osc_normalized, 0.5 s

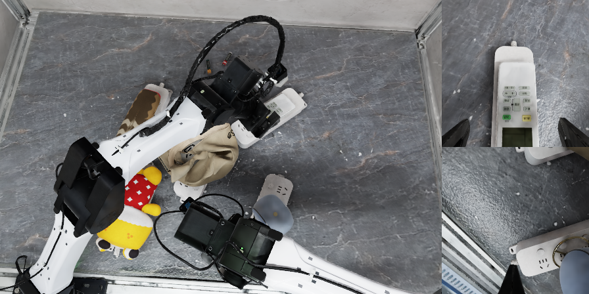R 121 -55 114, 14 9 -99, 79 -61 5, 0. L 442 -121 88, 35 -53 -77, -78 -62 7, 91. Camera 60 -44 841, 34 2 -94, 6 -100 0

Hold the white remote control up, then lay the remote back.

[0.000, 0.000, 0.000, 0.000, 0.000, 0.000, 1.00, 0.028, -0.060, -0.166, -0.001, -0.001, -0.005, -0.88]
